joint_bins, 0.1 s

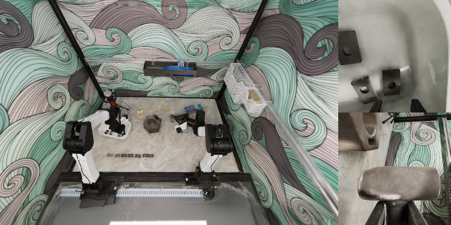R joints -6 97 36 39 -60 -105, 383 -197 154, 55 81 -19, 17 12 98, 20. L joints -10 115 82 -56 9 19, 360 214 51, -2 -16 -99, -48 -86 15, 31. Camera -146 -61 882, 62 -10 -77, -12 -99 3

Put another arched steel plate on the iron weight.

128 128 128 128 128 128 0 128 128 128 128 128 128 82
